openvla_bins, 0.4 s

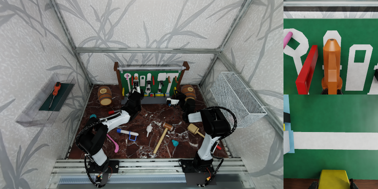R 278 -16 945, -29 -74 60, 1 -63 -77, 36. L -38 -59 823, -4 -76 65, 100 -2 3, 7. Camera 883, 1 -64 -77

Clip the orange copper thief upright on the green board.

128 128 128 128 128 128 0 128 139 141 118 123 132 8
